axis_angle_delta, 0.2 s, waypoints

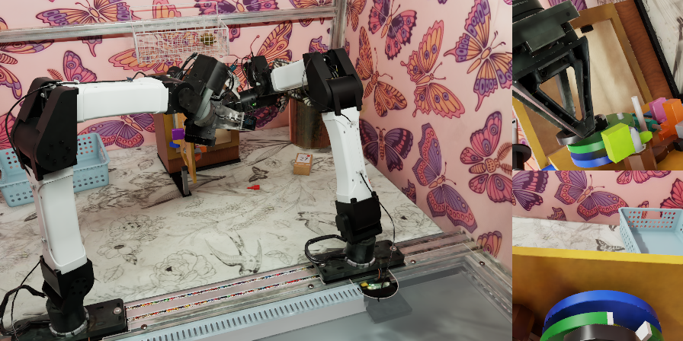R 417 -58 233, -1 98 -17, 100 2 7, 37. L 307 -44 265, 80 -27 -53, -44 33 -83, 82. Camera -685 148 715, 82 -26 -51, -30 -95 0

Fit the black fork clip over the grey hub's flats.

right position: 0.2 0.1 0.1; rotation: 0.25 -0.97 0.00 3.8; gripper: 0.0
left position: 0.0 0.0 0.0; rotation: -0.65 -0.64 0.41 0.2; gripper: 8.2
